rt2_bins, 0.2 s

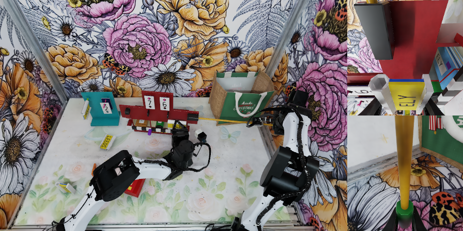R 406 -531 180, 46 -27 -85, 86 -11 50, 17. L 422 -83 157, 99 16 0, -1 2 -100, 54. Camera -135 -58 885, 65 -1 -76, -1 -100 1

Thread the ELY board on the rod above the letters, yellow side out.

0 128 128 128 128 128 128 245 128 128 128 128 128 128 138
